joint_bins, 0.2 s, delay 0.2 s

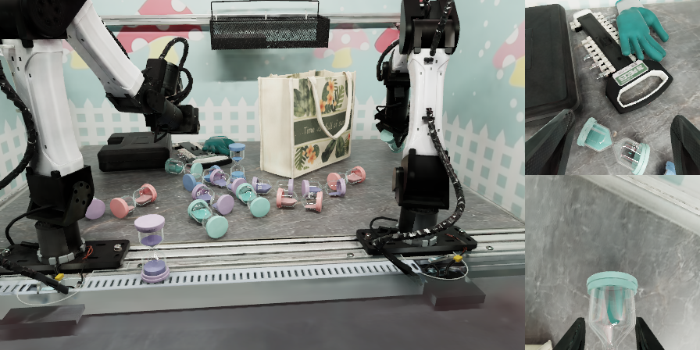R joints -17 117 87 -32 5 43, 468 -465 70, 41 -23 -88, -82 -52 -25, 38. L joints -27 89 40 22 -12 -8, 410 145 134, 88 -19 -43, -19 -98 4, 71. Camera -560 28 346, 94 -9 -34, -9 -100 0

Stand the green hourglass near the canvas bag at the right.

126 129 134 111 121 137 0 120 131 140 113 134 127 171
